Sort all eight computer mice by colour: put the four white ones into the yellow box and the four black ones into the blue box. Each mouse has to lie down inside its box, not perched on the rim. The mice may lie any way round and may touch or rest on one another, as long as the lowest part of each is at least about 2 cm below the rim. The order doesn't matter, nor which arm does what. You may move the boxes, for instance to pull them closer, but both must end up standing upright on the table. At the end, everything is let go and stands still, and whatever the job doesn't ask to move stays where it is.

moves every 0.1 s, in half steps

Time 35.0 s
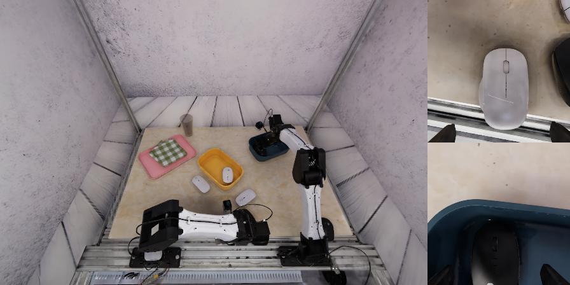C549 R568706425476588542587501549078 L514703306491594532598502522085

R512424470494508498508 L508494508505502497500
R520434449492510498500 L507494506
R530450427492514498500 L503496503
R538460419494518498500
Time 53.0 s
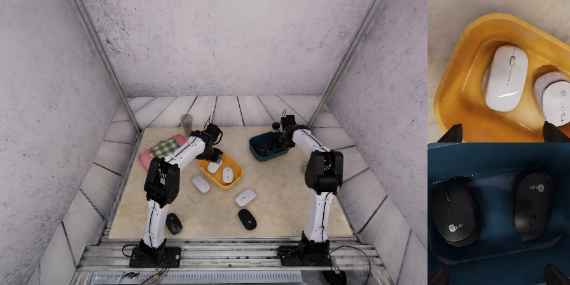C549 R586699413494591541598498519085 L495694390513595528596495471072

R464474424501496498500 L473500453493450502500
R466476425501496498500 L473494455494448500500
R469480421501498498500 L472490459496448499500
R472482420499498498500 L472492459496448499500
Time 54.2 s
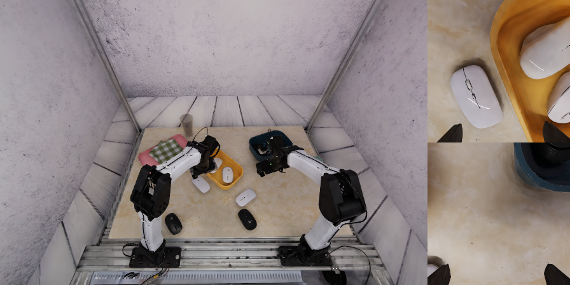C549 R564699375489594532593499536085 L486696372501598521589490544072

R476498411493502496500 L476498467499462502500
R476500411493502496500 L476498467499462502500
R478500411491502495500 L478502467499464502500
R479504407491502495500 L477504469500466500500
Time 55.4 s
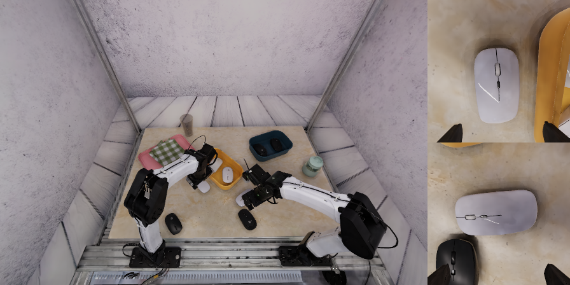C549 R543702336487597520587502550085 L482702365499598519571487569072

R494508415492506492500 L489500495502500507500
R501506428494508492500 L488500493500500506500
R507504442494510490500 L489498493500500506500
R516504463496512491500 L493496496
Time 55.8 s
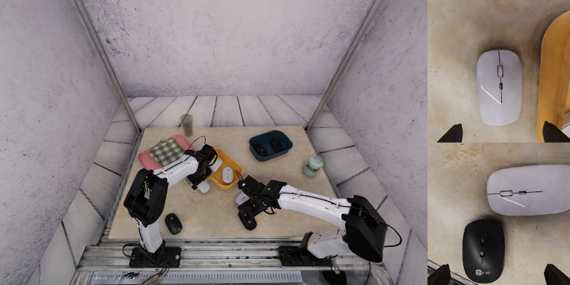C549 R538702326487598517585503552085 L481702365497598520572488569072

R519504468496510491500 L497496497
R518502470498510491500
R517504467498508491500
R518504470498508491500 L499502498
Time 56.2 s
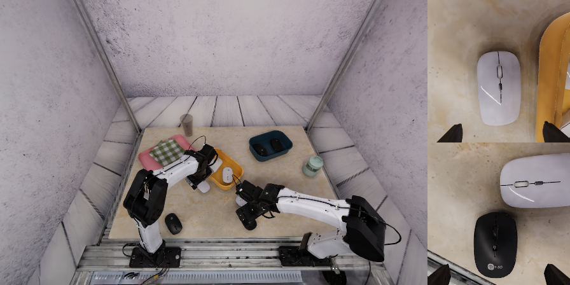C549 R536703322487598516585503552085 L481702365497598521572488569072

R523502475498508491500 L499502498
R522502479498508491500
R522502479498506491500
R520502479500506492500
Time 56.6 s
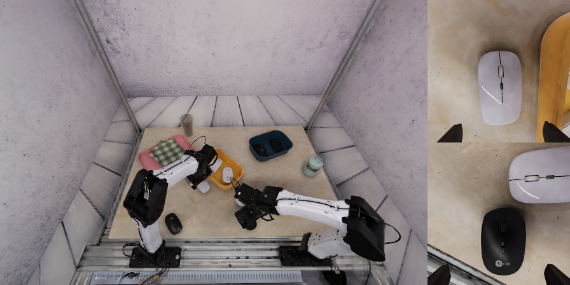C549 R535703319487598515585504552085 L481702365496598521572488569072

R523502483501506490500
R526502488501508490500
R529502493501508490500
R530500496500508492500
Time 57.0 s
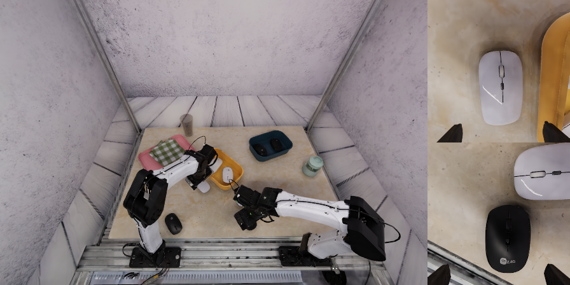C549 R534703318487598515585503552085 L481702364496598521572488569072

R528500495500506492500
R528500495500506492500
R526500497500506492500
R519500499502504494500
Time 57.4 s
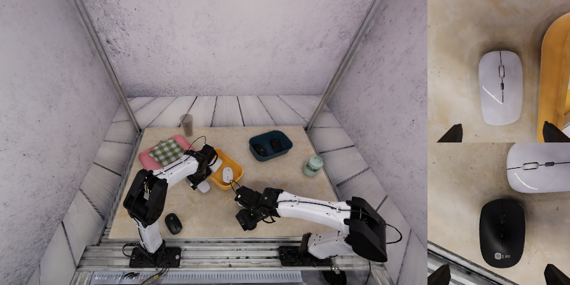C549 R537703317490598515586501550085 L481702364496598521572488569072

R511500499
R504500499
hold
hold
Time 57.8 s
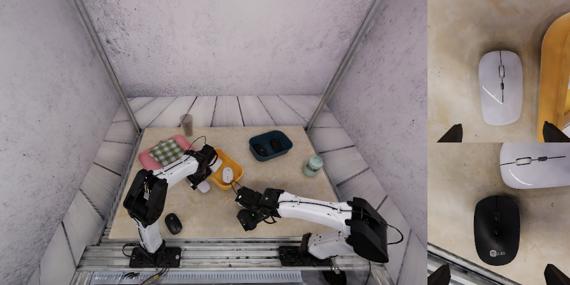C549 R538703317492598515587499549085 L481702364496598521572488569072

hold
R494522507499502502500 L500522506
R491544512499504502500 L501544511500498500500
R491560512 L501566513
R488568513 L501584513
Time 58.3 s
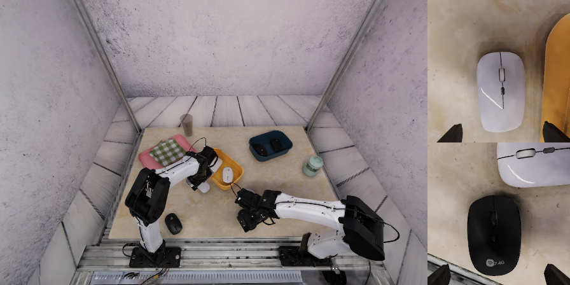C549 R539709317494599515587498549085 L481706365496598520572489569072

R484560514 L501578513
R482550514 L502562517
R482536514503500505495 L504544518503498497495
R484528512501500504495 L502534515503498497495
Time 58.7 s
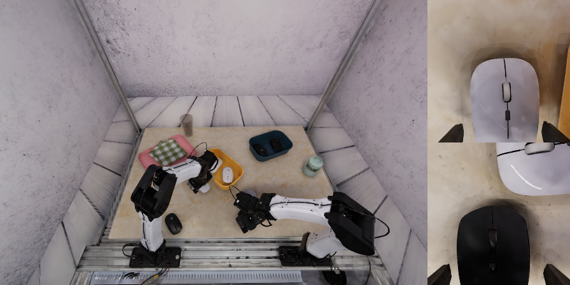C549 R538715318493599515588499548084 L481714365495598519572490569071

R489520510501500502490 L500526508502500499490
R492514506499500502490 L497522503501500498490
R495512503500500500490 L498518501500500500490
R498510501498500499490 L498516501498500499490
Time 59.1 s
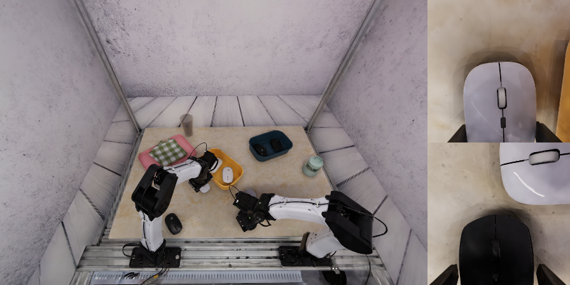C549 R537716319492598516588500548069 L481715366496598521572488569056

R499510502498500499490 L496516501498500499490
R500510500499500498490 L496516499498500501490
R500494500498500499490 L496500499498500501495
R500478500498500499490 L496484499498500501495
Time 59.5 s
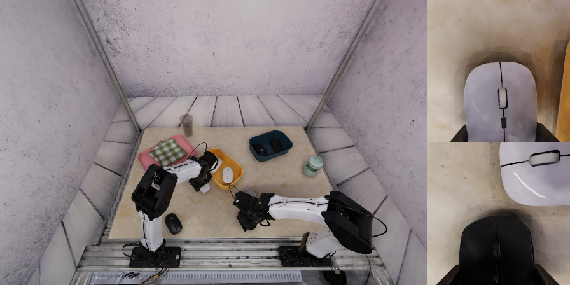C549 R537717319492598516588500548062 L481715367496598521572488569055

R500446500498500499495 L496454499498500499495
R495416503500500500495 L498422501500500500505
R493422504501500502495 L501426504
R495444503501500504505 L505436503
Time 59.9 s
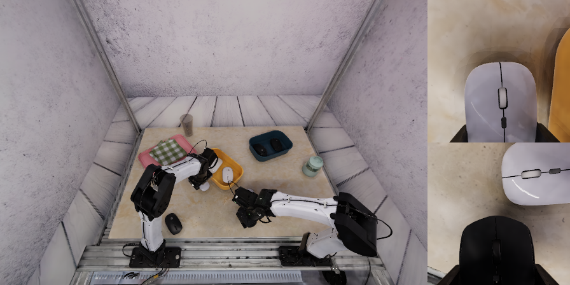C549 R536709320491598516588500548062 L481711367495598519571490570055

R505474495 L502454499
R505486495 L501466498
R501484498 L504466501
R496484501 L505464503505502497500
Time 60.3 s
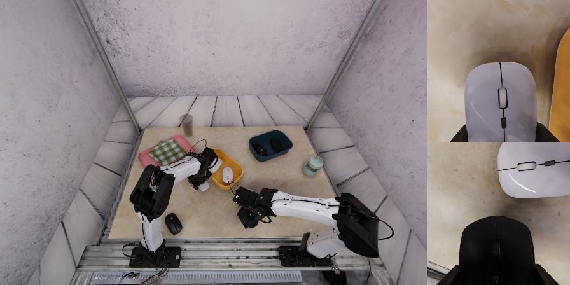C549 R537708319493599515588499548062 L480710366494598518571491570055

R495484503 L507468506505500495500
R493486504 L507476506
R491490504 L503490503
R494494500
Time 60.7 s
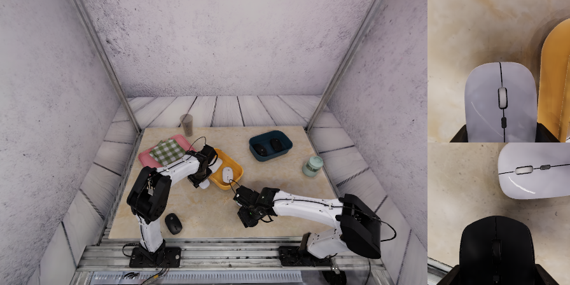C549 R537706320492598515588500547062 L481705367496598521571488569055

R496498499
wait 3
R505496512502502501500 L502490501
R512492526504504501500 L500480500
R522486547506510500500 L500458500
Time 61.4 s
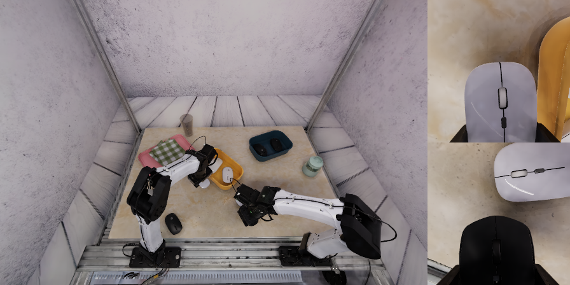C549 R537706321492598516589500546062 L481705367497598521571488569055

R530482564508512500500 L501440498
R536482576509512498500 L504428501501506504500
R539484579509512498500 L508426502500510506500
R541488579509510496500 L516448509501520513500
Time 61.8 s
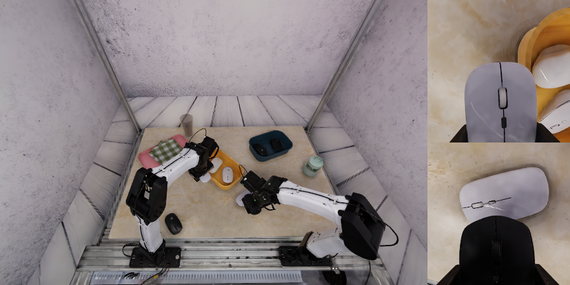C549 R542702332491598520593501536062 L483694370498597523572486568055

R541492577510510494500 L525470513501530521500
R541496577508510492500 L533496517499536527500
R541500579508510492500 L535516524500540531500
R540498583508510492500 L527526524500538531500
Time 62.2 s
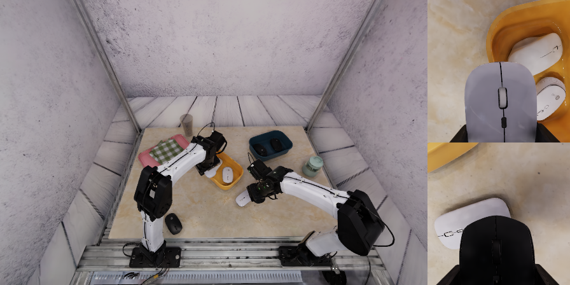C549 R549699345494597525596499527062 L491688374496596526583489554055

R541498586510510494500 L522520525503536528500
R537498585510510494500 L520514526506532524500
R537498585510512494500 L520512526506528522500
R537498586510512492500 L519514524506526522500
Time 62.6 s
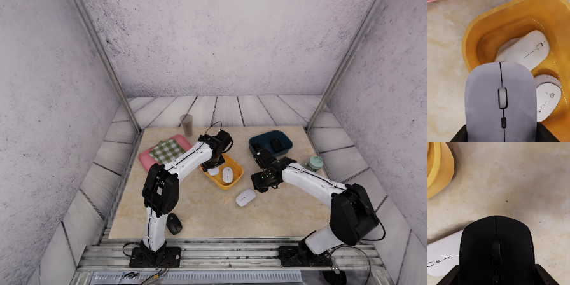C549 R555697356496596529598498519062 L495688377494595530591493541055

R537498585510512492500 L517518521506524522500
R541498586510512492500 L515520521505524520500
R541498588508512492500 L515518521506522518500
R541498586508514494500 L517516523507522519500
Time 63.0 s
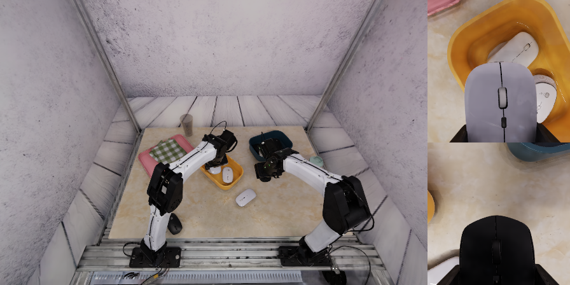C549 R561695370500594534599496509062 L499688379492594533596498529055

R541498588508514492500 L519516524507522519500
R544500584508514492500 L520518524507522519500
R542502582506514491500 L520518524508520517500
R543504580506514491500 L518526526508520517500
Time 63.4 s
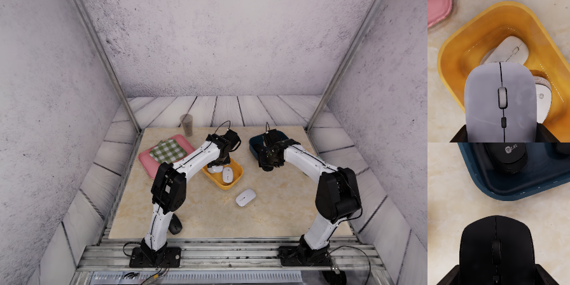C549 R567692384504592538600495500062 L502688381491593536598502519055

R543504580505514491500 L520530526510520515500
R545506578505516491500 L516544525509516513500
R547506579505516491500 L513556520508510508500
R548510577503516490500 L507572514506504508500
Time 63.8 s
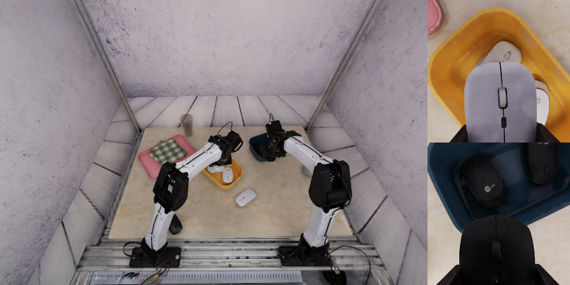C549 R573689397509590542600494492062 L504690383492592539599504512055

R548512577503518490500 L501586511504502509500
R550516577503518490500 L501588511504502507500
R550520576503520490500 L503588513505502505500
R550522576503520490500 L503580511505500505500
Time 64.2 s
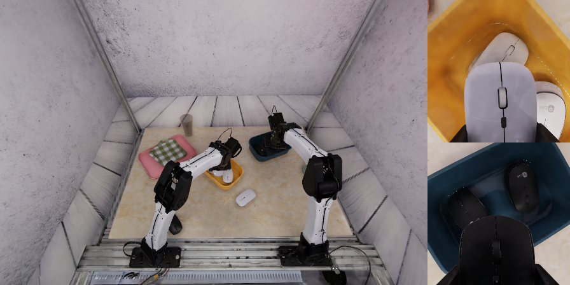C549 R579688410514588545598492484062 L504700382491592539599505511055

R550522576503522490500 L505572514505500505500
R544524566500520492500 L503558511505500503500
R543526557500518492500 L502548509505500505500
R535536540498516493500 L498540506505500505514
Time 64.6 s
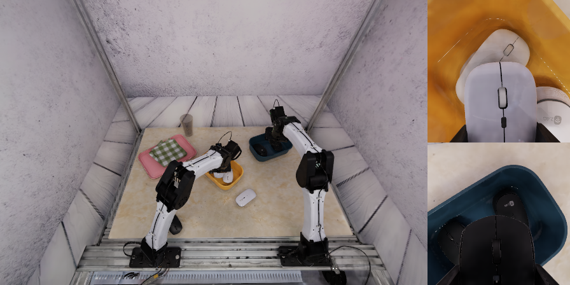C549 R584687421520586547597491477062 L505705383491591540599504511056

R531544531496514493500 L498536506505500505511
R523560516495510495500 L497532503502500507507
R516572509495508495500 L496528501500500508500
R513584506495506495500 L496514501500500508500
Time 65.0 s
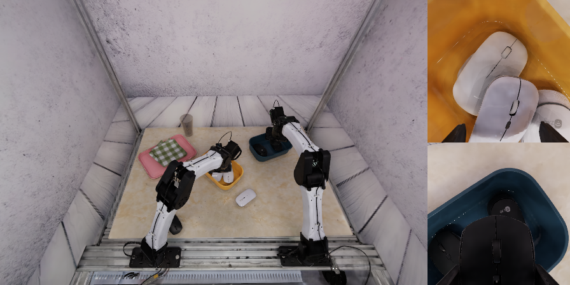C549 R586691423522587545596489474062 L505705384492591541599504511066

R511592507497506495500 L496500501500500508500
R511594511501506496500 L496476501500500508500
R510600511501506496500 L494456500502500509500
R509594513501506496500 L489444493500498508520
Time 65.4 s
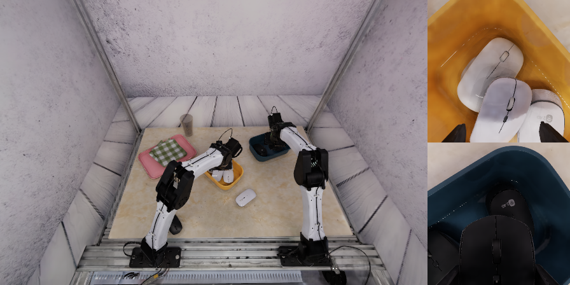C549 R586701422522587544596488474062 L506700385492591541599504511070

R511584513503506497500 L481438485498496508520
R511568513503504497500 L466452464494492507512
R510556509 L454462446493488504500
R510546509501504496514 L445480436491482502500
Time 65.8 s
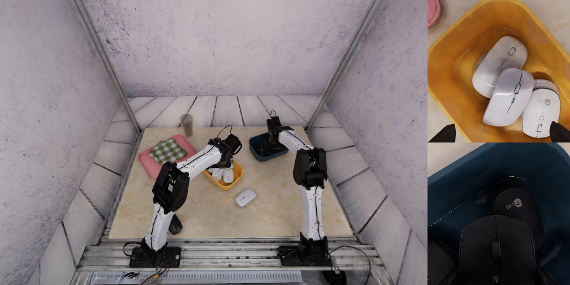C549 R586706423522586545596489474063 L502693381490592539599505514085

R511544505499504496511 L443500429489480501500
R512542501497504497507 L443514429488480499500
R513542499497504497500 L446520430486480496500
R511528497495504497500 L448516430487478494500
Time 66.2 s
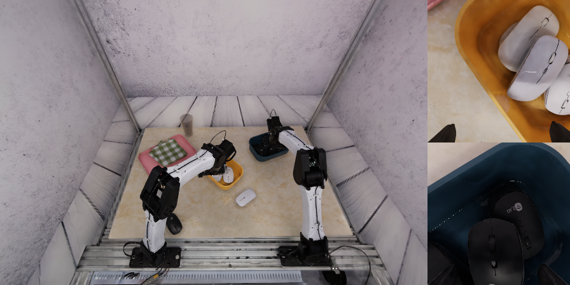C549 R586706424522586546596490473073 L494693370487594532598506521085

R511514497495504497500 L452512433489478495500
R511486497495504497500 L449512435489478495500
R510460501497504497500 L446516432489478495500
R505442495497506497513 L446518432487478494500
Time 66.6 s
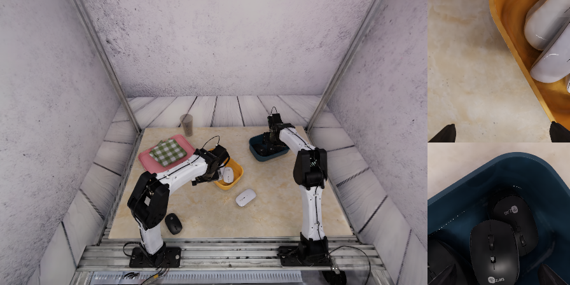C549 R586700425522586546596490473075 L487694360488596526596504529085

R504440485495506497513 L446520432487476494500
R489464458492512498508 L447520434487476494500
R476482436490518499500 L446522430487478494500
R462494419492522500500 L446524430487478494500
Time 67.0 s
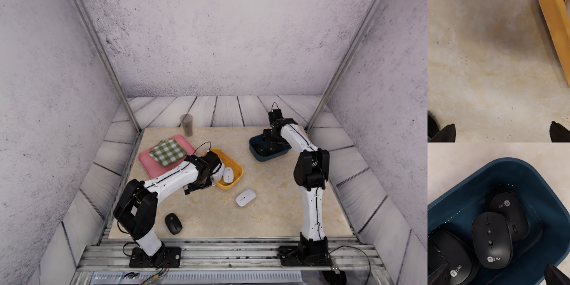C549 R585693420524587543595489469085 L479695350489597520593503538085

R454500417494522500500 L447524428487478494500
R456504418498524501500 L448524430487478494500
R462506424499526502500 L448524430485478494500
R464506424499528502500 L448524430485480494500
